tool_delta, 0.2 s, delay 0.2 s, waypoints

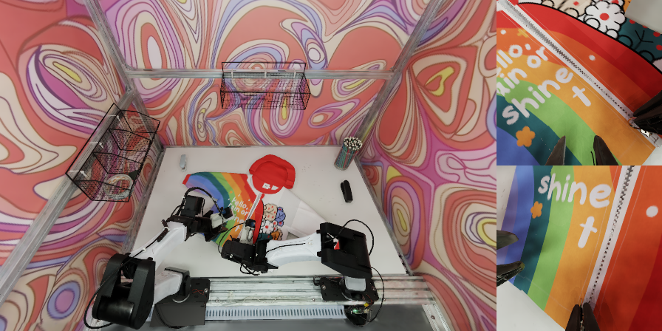R -51 842 286, -37 76 54, 86 50 -11, 2. L -96 808 343, 65 72 24, 33 2 -94, 22. Camera 878, 0 77 64, 100 0 0

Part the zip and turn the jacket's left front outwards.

R500497499501500500498 L499516521497498499501
